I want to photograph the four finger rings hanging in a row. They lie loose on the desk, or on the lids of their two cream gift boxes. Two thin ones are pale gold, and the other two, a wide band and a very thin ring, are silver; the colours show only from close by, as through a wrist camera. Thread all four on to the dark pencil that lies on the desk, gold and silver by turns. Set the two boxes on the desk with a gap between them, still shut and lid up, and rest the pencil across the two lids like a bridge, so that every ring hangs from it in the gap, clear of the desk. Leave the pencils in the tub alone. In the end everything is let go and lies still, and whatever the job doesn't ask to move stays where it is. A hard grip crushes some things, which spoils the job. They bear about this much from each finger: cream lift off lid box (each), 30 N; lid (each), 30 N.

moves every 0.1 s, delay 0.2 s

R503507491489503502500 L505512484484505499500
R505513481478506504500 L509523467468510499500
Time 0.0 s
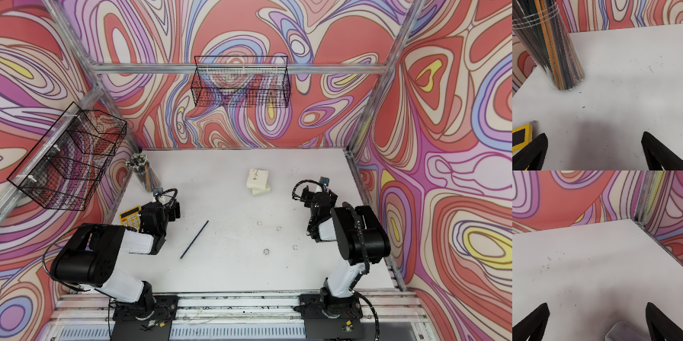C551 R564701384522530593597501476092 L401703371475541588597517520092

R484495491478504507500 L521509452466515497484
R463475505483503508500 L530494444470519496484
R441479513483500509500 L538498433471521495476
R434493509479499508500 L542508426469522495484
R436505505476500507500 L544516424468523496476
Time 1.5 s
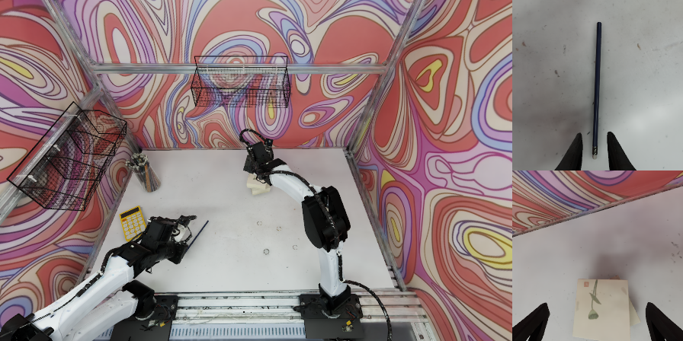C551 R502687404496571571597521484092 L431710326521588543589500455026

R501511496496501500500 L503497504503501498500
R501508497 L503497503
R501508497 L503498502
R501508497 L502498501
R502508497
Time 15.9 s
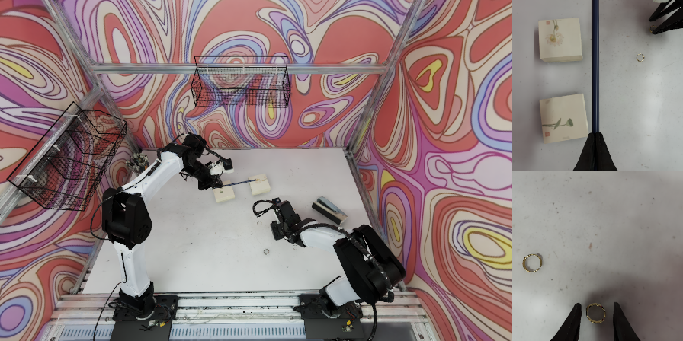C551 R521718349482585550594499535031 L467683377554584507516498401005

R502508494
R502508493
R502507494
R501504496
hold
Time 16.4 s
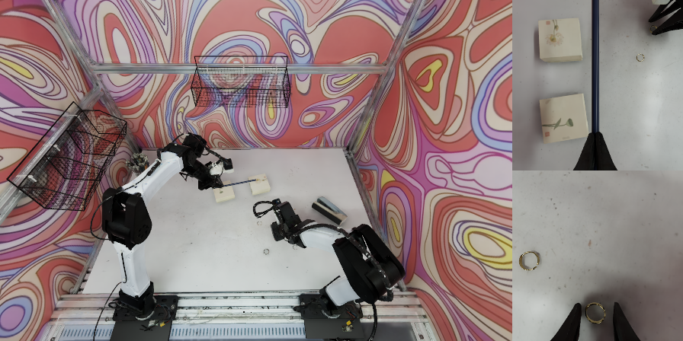C551 R521719348482585550594499535031 L467683377554584507516498401005

hold
hold
hold
R501501500500501500477
R501502500500500500477
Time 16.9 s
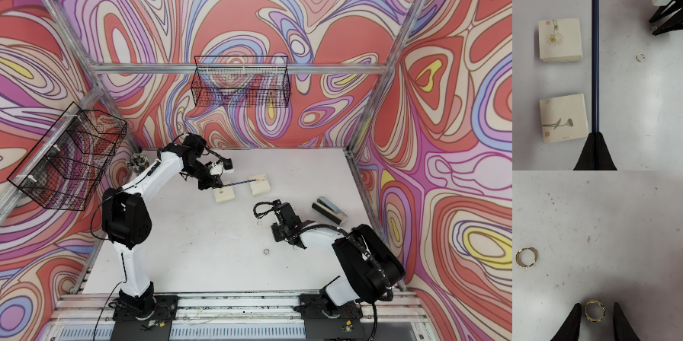C551 R522720347483585549594499534031 L467683377554584507516498401005

R500506492495499500488
R500510483491498500491
R491494482489496510491
R483477482487495519491
R479455498488497531490
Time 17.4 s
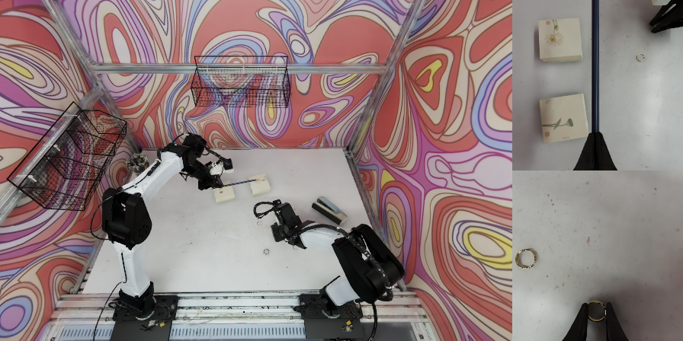C551 R522720347482585549594500534018 L467683377554584507516498401005

R477435520493500540490
R478433537494503545490
R478442537492502546490
R478451536490501547490
R478455537490500547490
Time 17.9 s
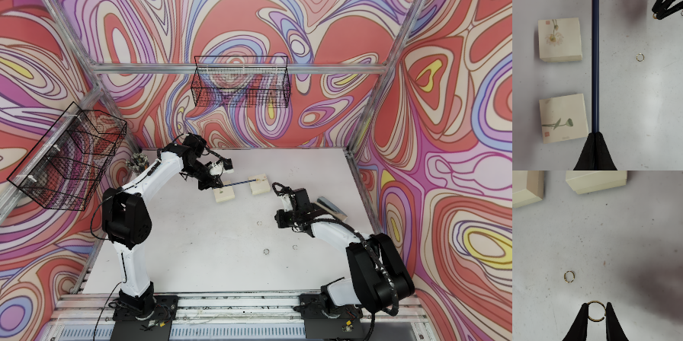C551 R519705354455577544589537527018 L467683377554584507516498401005

R480449541493500548490
R481441545496500548490
R484435547499500548490
R486431546500500548490
R489442542500501544490
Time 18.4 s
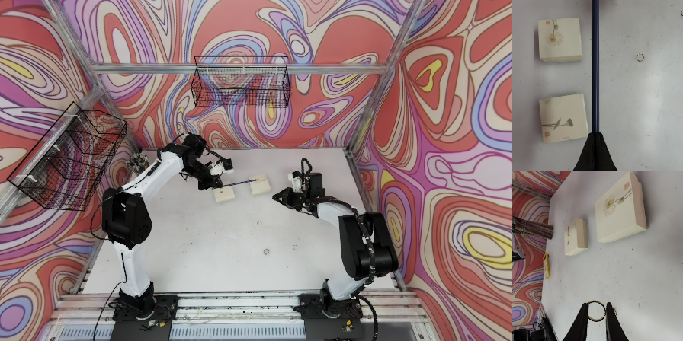C551 R517695369427554542563577510018 L467683377554584507516498401005

R492453539499502539490
R480468523498500530490
R468478508499497523490
R464480496502495515490
R464484489503494510490
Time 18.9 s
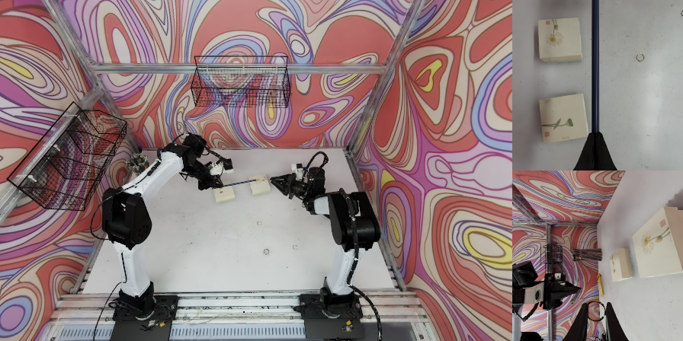C551 R514686386414517548517598495018 L467683377554584507516498401005

R480488492503497505490
R492491498503499503490
R498494501503500501490
R498495500503500501490
R498496500503499500490
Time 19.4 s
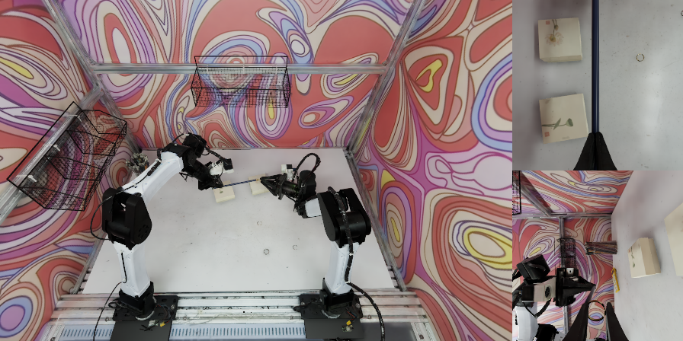C551 R504683384410508543507600495018 L467683377554584507516498401005

R498497500503499500490
R498498500
R498498499
R498498499
R498498499
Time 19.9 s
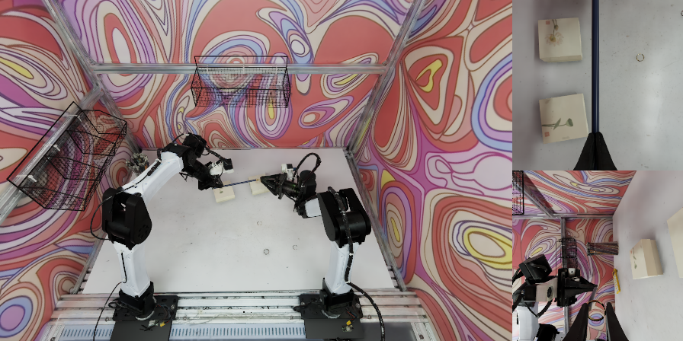C551 R504682384410507543506600496018 L467683377554584507516498401005

R499499500
hold
hold
hold
R497497500
R495496500
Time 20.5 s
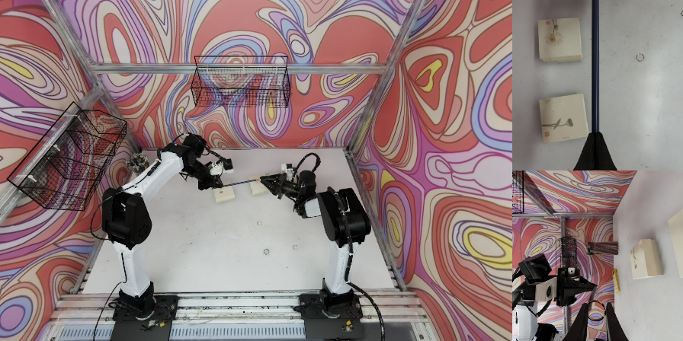C551 R504682384410507543507600497018 L467683377554584507516498401005

R492494500500498500490
R492493500
R494494500
R497498500
hold
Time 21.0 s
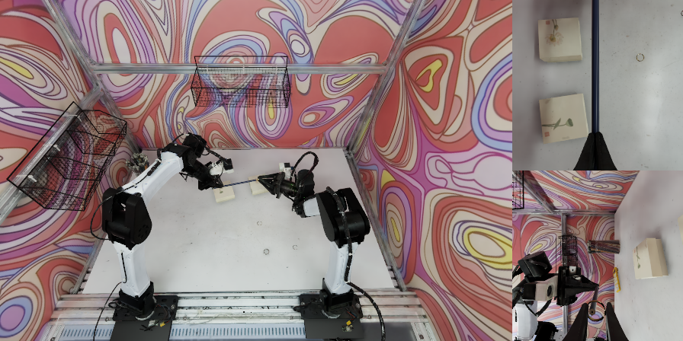C551 R502681384409506541507600499018 L467683377554584507516498401005

hold
R500498500
R500498500
R500497500
R500496500
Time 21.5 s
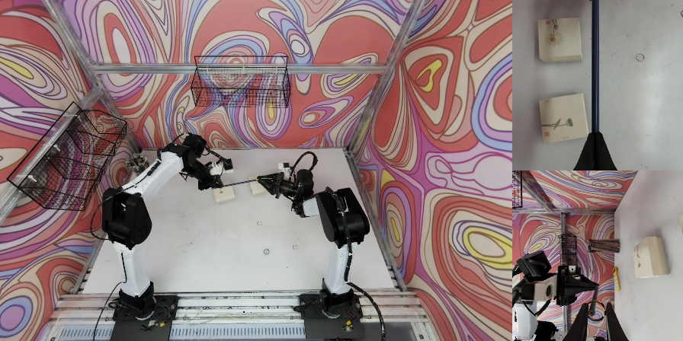C551 R501681383409507541507600498018 L467683377554584506516498401005

R500495500
R500495500
R500494500
R500494500
R500495500
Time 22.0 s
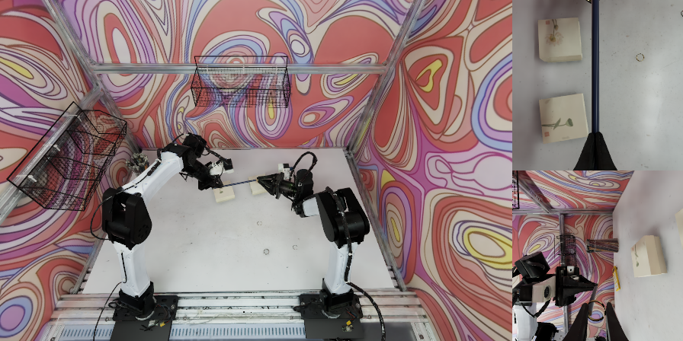C551 R501682383409508541507600496018 L467683377554584506516498401005

R500497500
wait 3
R503499500
R505497499500501500490
R505497499
R505499499
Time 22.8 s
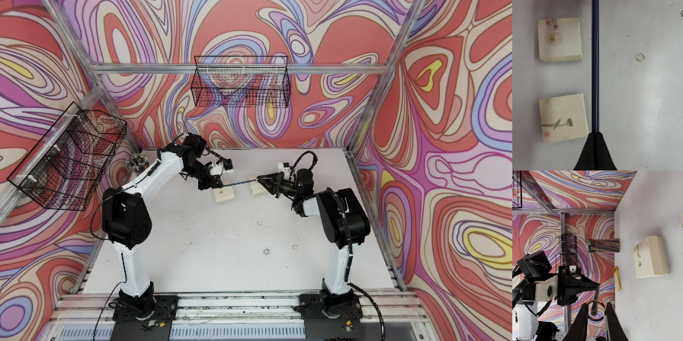C551 R501681383409507541507600497018 L467683377554584506516498401005

R504503499
R504506499
R504506500
R504506500
R503506499
R502506499
R502505499
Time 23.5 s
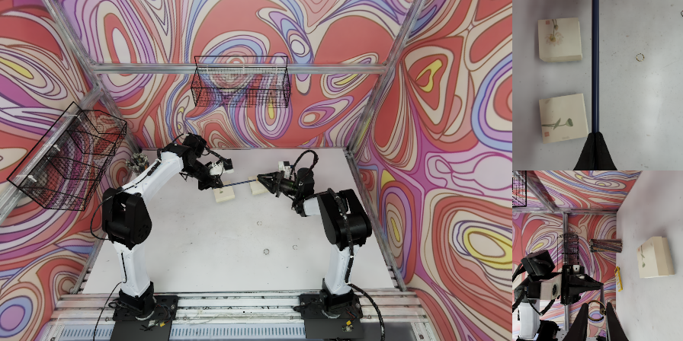C551 R501679383409506541507600499018 L467683377554584506516498401005

R502504499
R501503500
R501502500
hold
hold
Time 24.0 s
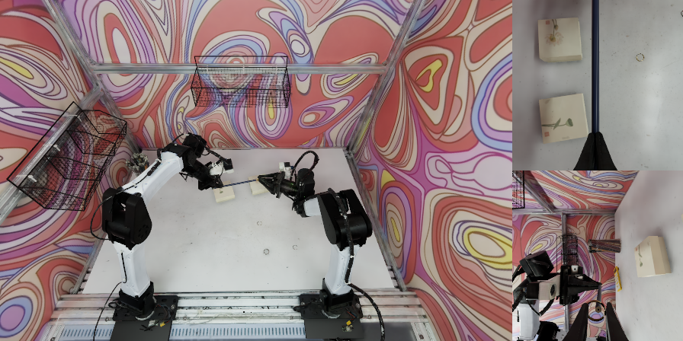C551 R502680383409507541507600498018 L467684377554584506516498401005

R497501498
R494501497500499500490
R494501497
R494500497
R491500495501498500490
R491500496
R492499497
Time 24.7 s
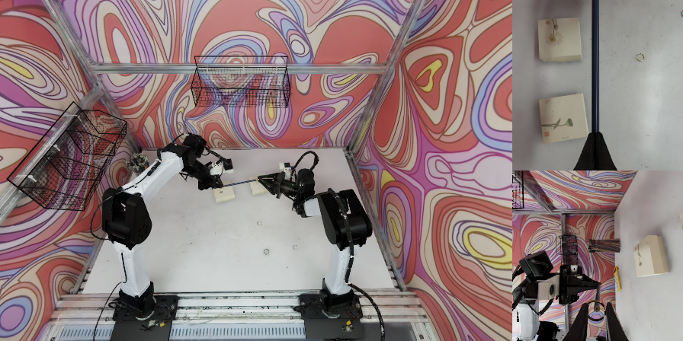C551 R502680383409508541507600497018 L467684377554584506516498401005

R495499498
R495499499
R495499498
R496499499
R498499500
hold
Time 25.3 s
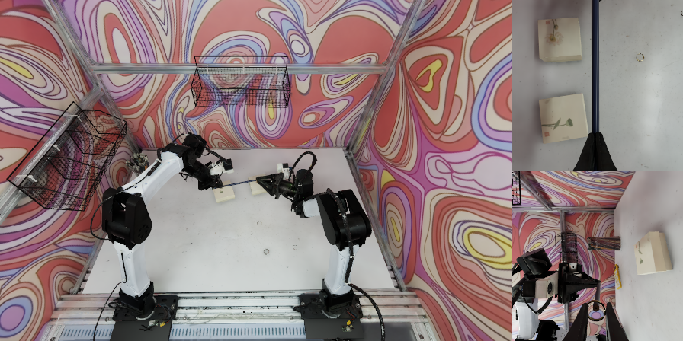C551 R500680382409508540507600497018 L467684377554584506516498401005

hold
hold
hold
hold
hold
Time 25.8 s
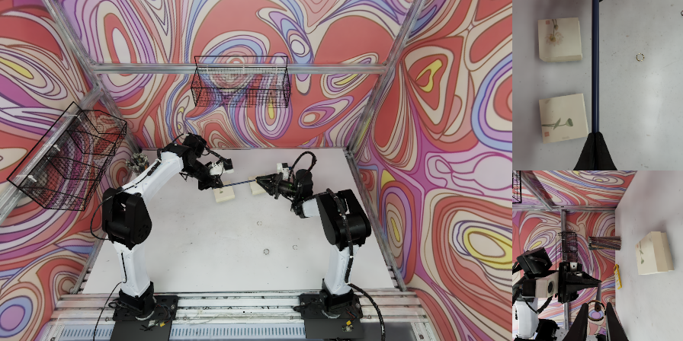C551 R500680381408507540507600498018 L467684377554584506516498401005

R496501501
R492501503500501500490
R489502504500502501490
R488502507500504501490
R481503506499504501490
R473502503499503501490
R465502498499500501490
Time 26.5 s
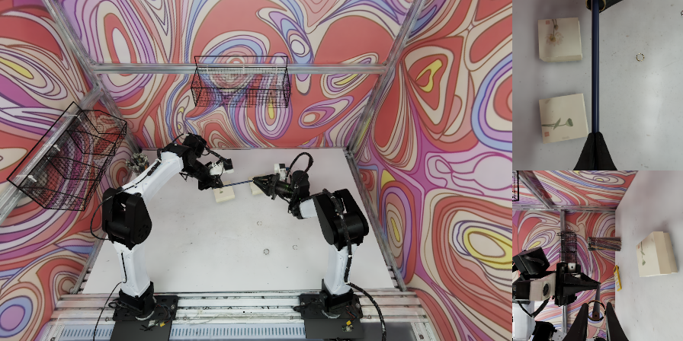C551 R496681381409507541507600499018 L467684377554584506516498401005

R463503495499498501490
R475503498498499501506
R486502502
R496500505498502501521
R499499506498502501521
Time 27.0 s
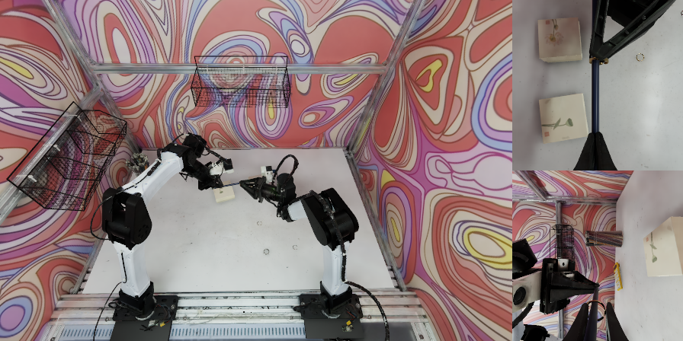C551 R483682378408507538508600500018 L467684377554584506516498401005

R498500505498501501538
R498500504498500501526
R497500500498498501514
R495501495498495501500
R510501493497493500500
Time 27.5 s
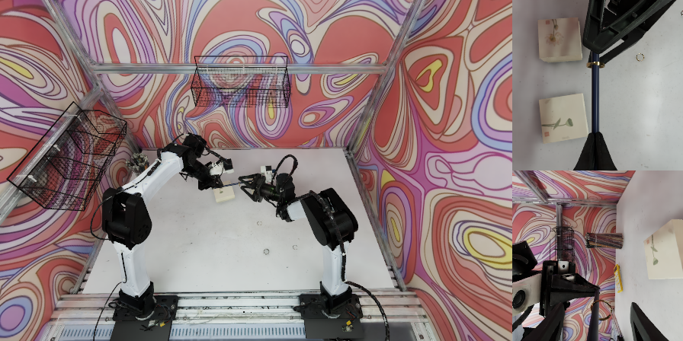C551 R483682379408507540508600500063 L467684377554584506516498401005

R524500492497491500500
R552515496496494494500
R577530500496498487500
R573530483502497477500
R556522464508493471500
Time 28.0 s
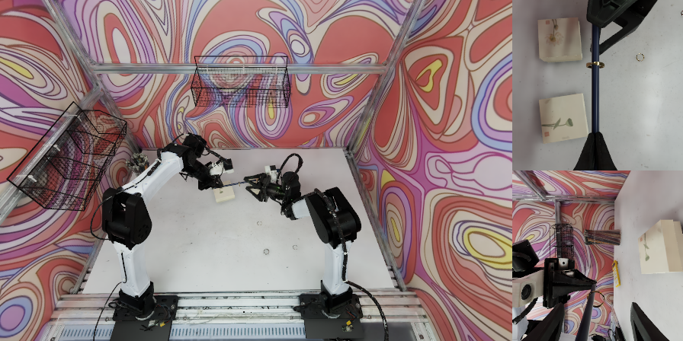C551 R492684380408510537510599498063 L467684377554584506516498401005

R528515444514487465491
R513516434516483461491
R510527433515484457490
R510535433513485454495
R513539435511487452492
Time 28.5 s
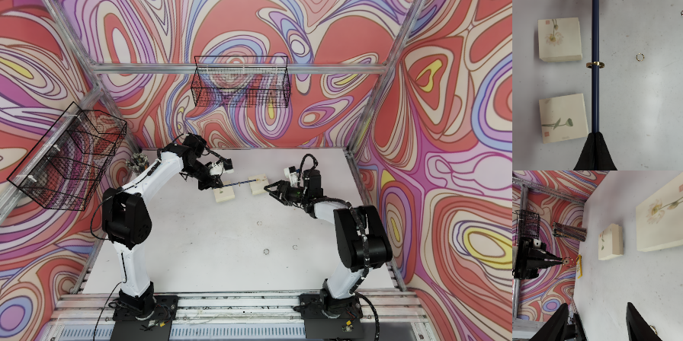C551 R510687370415536538545588516054 L467684377554584506516498401005

R518538437511489451495
R521536439512492451492
R524534440512494451495
R513525445516492457492
R503516450519491464495
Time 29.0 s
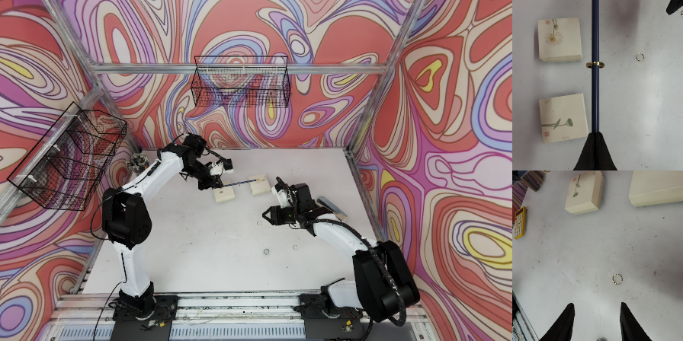C551 R509695347438569537578547542042 L467684377554584506516498401005

R500526457515490471495
R502538463510491476500
R513546477503496481500
R517543487500500485500
R514525497500502492500
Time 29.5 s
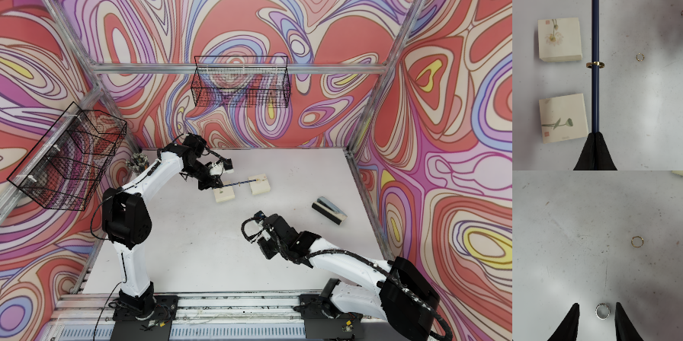C551 R504705325458581541576507564035 L467684377554584506516498401005

R508511500501502496500
R504503500
R504503499
R505504498
R506505497
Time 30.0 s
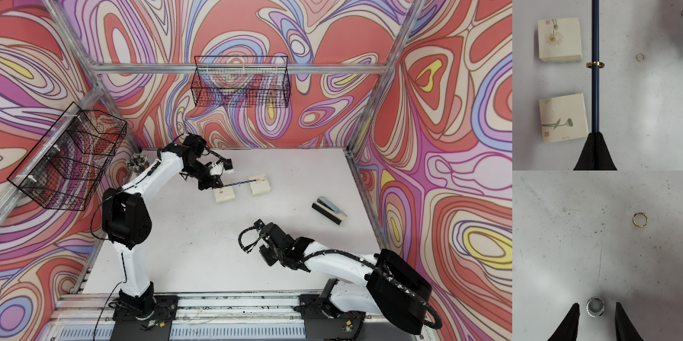C551 R507712324466584541577499564035 L467684377554584506516498401005

R506505497
R505504497
R503501498
R502500499
hold
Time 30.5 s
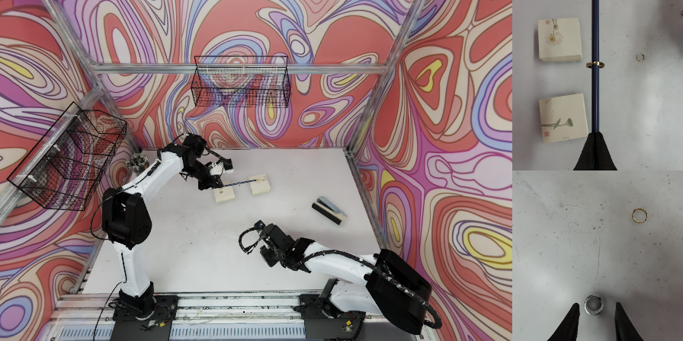C551 R508714324467585541577499564035 L467684377554584506516498401005

hold
hold
hold
hold
hold
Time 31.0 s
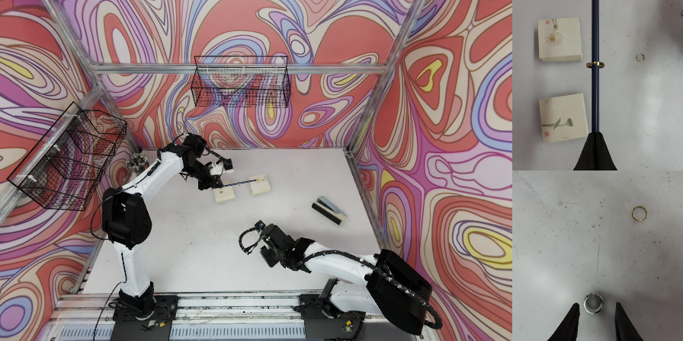C551 R508714323467585541577499564035 L467684377554584506516498401005

hold
R499504499
R498508497
R498508498
R496509499
R495508501
R495510501
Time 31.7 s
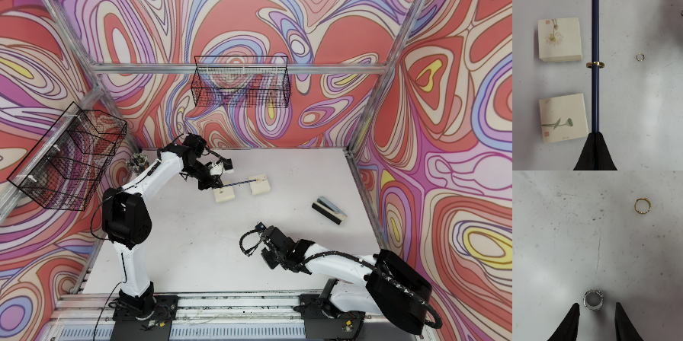C551 R509715322468586540577498564035 L467684377554584506516498401005

R496510501
R495507502
R495505502
R494504503
R495504502
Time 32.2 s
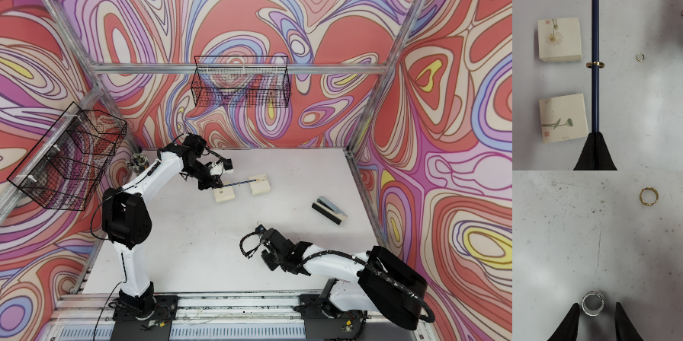C551 R509719322469586540577498564035 L467684377554584506516498401005

R496503501
R497502501
R497502501
R497502501
R497502501
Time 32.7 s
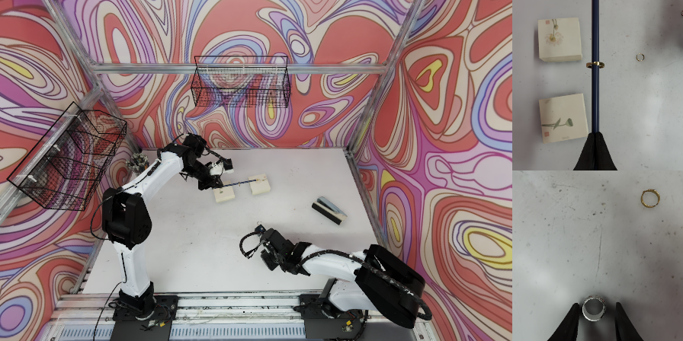C551 R509719322468585541577498564035 L467684377554584506516498401005

R497501500
R498500500
hold
hold
hold
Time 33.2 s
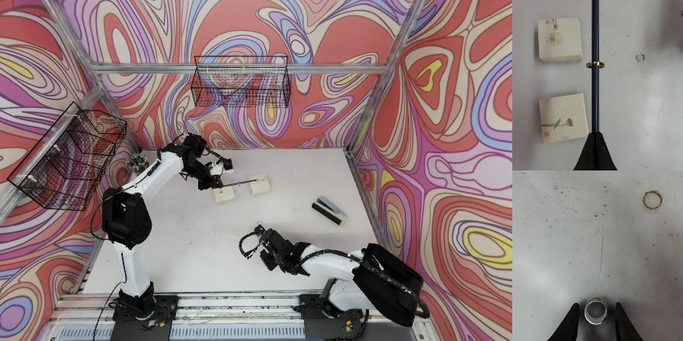C551 R508720322467585541577499564035 L467684377554584506516498401005

R500501500499500500474
R500501500499500500474
R505505493495499498486
R510510486491499495488
R498492482488495504488
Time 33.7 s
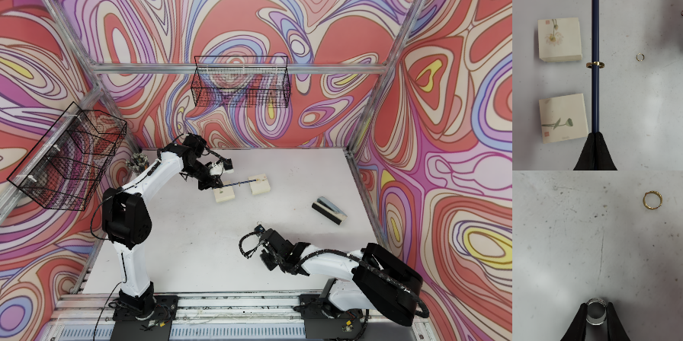C551 R508720322467585541577499564020 L467684377554584506516498401005

R486473479486492513488
R483450501485496527490
R481431528486503538490
R489435552485509541490
R493445555484508542490
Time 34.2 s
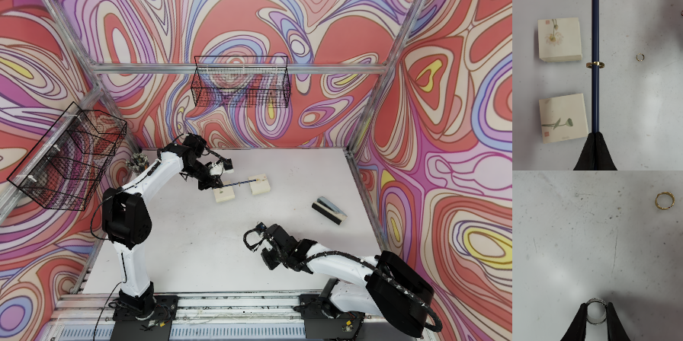C551 R507712322455583532576516563020 L467684377554584506516498401005

R496455556482507542490
R496455559482507543490
R494446564485507545490
R495440568488508546490
R498438568490508546490
